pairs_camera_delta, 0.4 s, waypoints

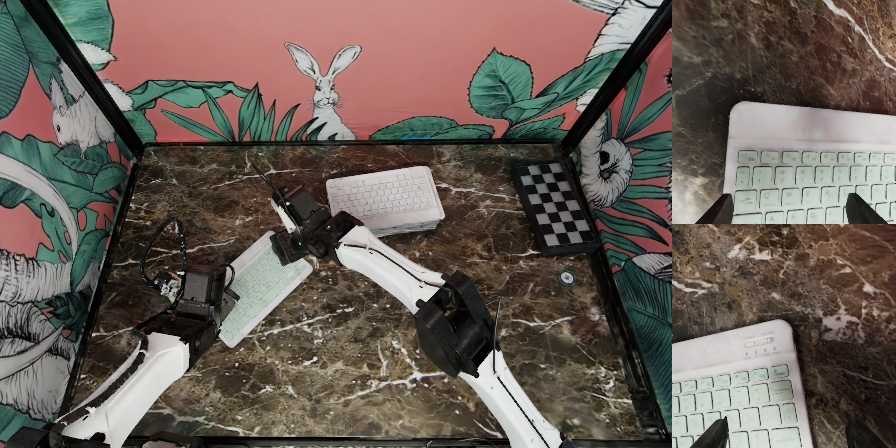R -107 42 907, -47 12 87, 78 -39 48, 67. L -258 166 838, -19 -2 98, 60 -79 10, 66. Camera 865, -2 -48 -88

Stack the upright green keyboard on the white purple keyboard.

R: position x=-13 y=+4 z=+4 rotation rx=+1.1 ry=-1.5 rz=-0.6 grip=-1 | L: position x=-10 y=+14 z=+1 rotation rx=-2.2 ry=-2.7 rz=-2.3 grip=+1
